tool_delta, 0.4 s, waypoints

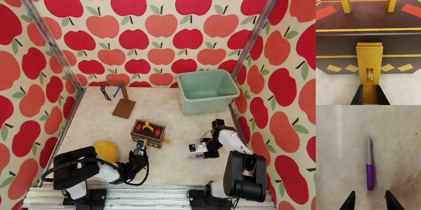R 244 835 296, -20 98 -2, -7 0 100, 47. L -93 847 330, 26 46 85, 95 1 -30, 20. Camera 885, -1 79 61, 100 1 0

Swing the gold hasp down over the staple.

R500500500500500500501 L501501521500490499499
